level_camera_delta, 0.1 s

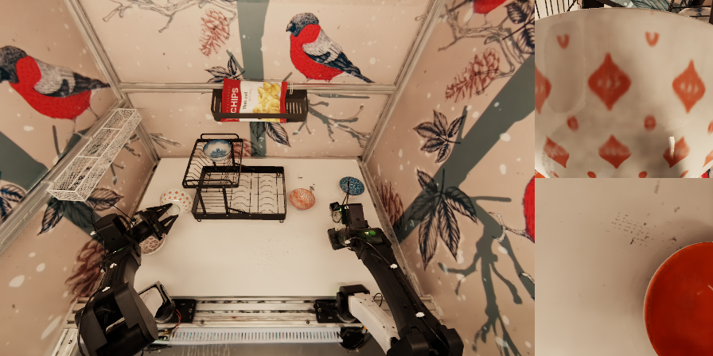R 267 741 362, 5 88 48, 96 -16 21, 40. L -335 671 417, 60 15 78, -20 -93 32, 46. Camera 861, 1 76 65, 100 -1 0

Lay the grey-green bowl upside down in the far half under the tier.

R513503503503503494501 L497508505492497495455
